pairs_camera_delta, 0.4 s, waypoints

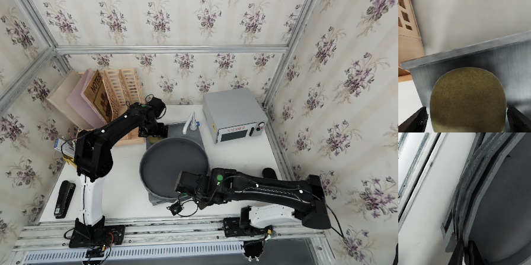R -16 225 694, -26 30 92, -52 -84 12, 5. L -221 18 929, -4 40 91, 100 2 3, 86. Camera 844, 2 -62 -78

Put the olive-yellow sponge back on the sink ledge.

R: position x=+0 y=+0 z=+0 grip=-5 | L: position x=+4 y=-8 z=-8 rotation rx=+1.2 ry=+1.1 rz=-0.3 grip=+1
